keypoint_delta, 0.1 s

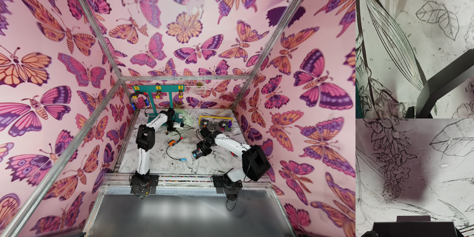R 166 807 301, -31 95 -10, 50 7 -87, 64. L -50 799 506, 31 95 1, -11 5 -99, 8. Camera 872, -2 78 63, 100 2 0

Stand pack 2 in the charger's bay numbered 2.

R523478512498489519493509553 L475452483514494548509488532
